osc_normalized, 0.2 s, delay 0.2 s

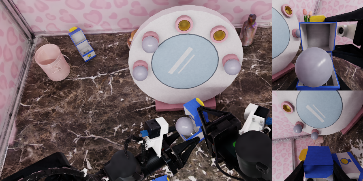R 267 -54 229, 78 53 -33, -28 -18 -94, 49. L 248 -22 165, 58 -81 6, -78 -54 33, 46. Camera 4 1 856, 47 15 -87, 7 -99 -13

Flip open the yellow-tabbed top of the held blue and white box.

[-0.003, 0.002, -0.004, -0.017, -0.012, 0.005, -0.34, -0.018, 0.025, 0.020, 0.000, 0.000, 0.000, 0.04]
